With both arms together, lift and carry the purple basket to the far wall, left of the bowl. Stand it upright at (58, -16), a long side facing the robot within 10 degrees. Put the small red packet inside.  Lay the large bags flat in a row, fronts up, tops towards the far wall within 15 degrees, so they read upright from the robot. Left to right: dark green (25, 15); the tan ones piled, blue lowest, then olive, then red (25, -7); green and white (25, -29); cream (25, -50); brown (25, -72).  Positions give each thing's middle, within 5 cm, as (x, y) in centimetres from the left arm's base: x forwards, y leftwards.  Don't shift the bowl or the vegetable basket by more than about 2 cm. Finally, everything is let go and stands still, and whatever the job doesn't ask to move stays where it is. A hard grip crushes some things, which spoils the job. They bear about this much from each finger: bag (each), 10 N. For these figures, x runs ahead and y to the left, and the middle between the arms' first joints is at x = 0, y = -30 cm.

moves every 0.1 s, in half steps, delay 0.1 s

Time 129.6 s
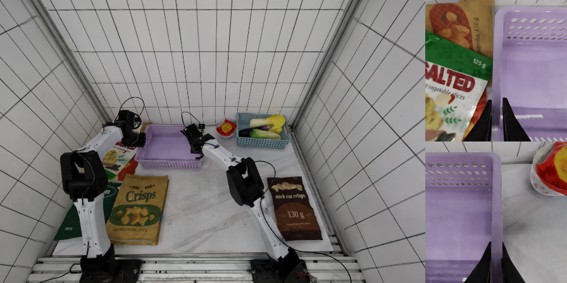C549 R483685401501579561600501497012 L401680402499590543600502500013

R498490499504498493495 L507514493
R498490499504498493495 L507514493
R500472500504498493490 L507494493
R502452501504498493490 L509474494
R513448509504496493490 L520470499
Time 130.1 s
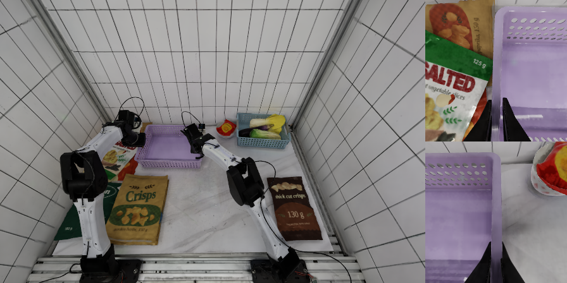C549 R483684401501579561600502497011 L401680402500590543600501500013

R525450517503494495490 L530466505497498501490
R531466525503492495490 L539470507
R534472528504492498490 L543474507
R528476526504492498490 L537476505501498506490
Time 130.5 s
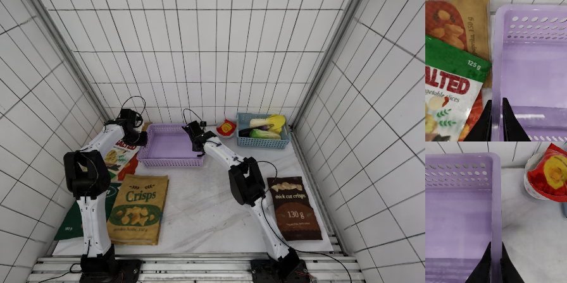C549 R487682403502579561600500497011 L405680404502591541600498500013

R517488518503492499490 L527482503500498507490
R508496513504494501490 L517488499500498507490
R503502509504494501490 L513494499500500507490
R502500508503494499490 L511496498500500507490
